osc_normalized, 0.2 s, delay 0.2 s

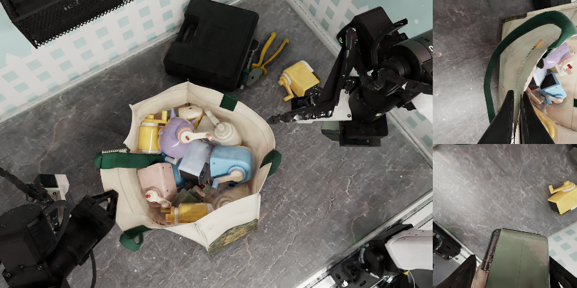R 257 -336 227, 10 -2 -99, 85 -52 10, 74. L 371 95 187, 48 -62 -62, -1 -71 71, 5. Camera 160 1 820, 29 -18 -94, -53 -85 0

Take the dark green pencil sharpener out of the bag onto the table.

[-0.043, -0.122, -0.127, -0.068, 0.090, 0.021, -0.44, 0.000, 0.000, 0.000, 0.000, 0.000, 0.000, 1.00]
